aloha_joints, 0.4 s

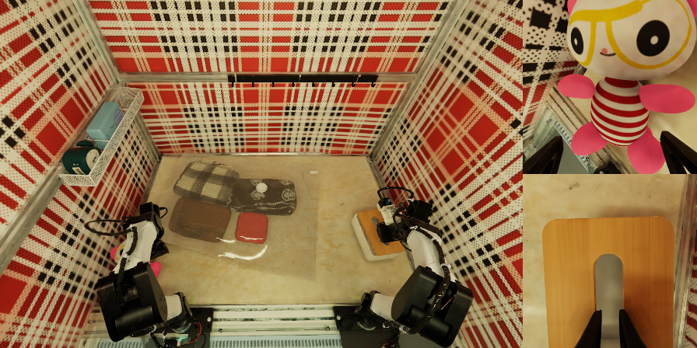R joints -30 74 47 -39 -13 -37, 272 -418 100, 46 -1 -89, 14 -99 8, 15. L joints 20 78 50 -62 -31 -20, 166 459 96, -18 48 -86, 60 -64 -48, 88. Camera -107 53 912, 63 -2 -78, -1 -100 1
[0.358, 1.356, 0.869, -1.079, -0.538, -0.354, 0.95, -0.532, 1.288, 0.824, -0.678, -0.233, -0.648, 0.17]

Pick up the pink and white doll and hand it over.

[0.444, 1.418, 0.741, -0.843, -0.514, -0.238, 0.96, -0.501, 1.323, 0.775, -0.539, -0.194, -0.582, 0.26]
